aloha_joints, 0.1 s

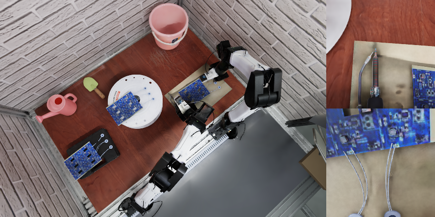R joints -30 97 62 -56 -6 -106, 255 -435 52, 2 9 -100, 97 -24 0, 35. L joints -75 134 101 -31 -46 -68, 251 -172 62, 77 -11 -63, 0 -99 17, 48. Camera 145 41 918, 17 -14 -98, -63 -78 0
[-1.312, 2.336, 1.770, -0.542, -0.804, -1.190, 0.54, -0.516, 1.696, 1.082, -0.969, -0.097, -1.853, 0.40]

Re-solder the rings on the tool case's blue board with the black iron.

[-1.301, 2.350, 1.740, -0.490, -0.791, -1.167, 0.54, -0.516, 1.696, 1.082, -0.969, -0.097, -1.853, 0.40]
